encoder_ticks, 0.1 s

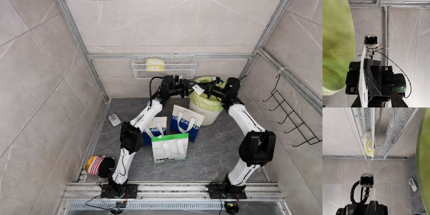R joints 1 102 89 9 -51 85, 506 -165 370, 61 79 -4, 0 -5 -100, 0. L joints -33 129 128 1 39 -92, 474 -130 386, 31 -95 1, 2 1 100, 33. Camera -122 62 887, 65 1 -76, 0 -100 -1
2063,3206,3060,2152,1465,3013,0,1674,3512,3504,2061,2492,1002,33

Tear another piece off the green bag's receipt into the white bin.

2059,3145,3002,2181,1479,3027,0,1675,3509,3499,2072,2478,1002,34
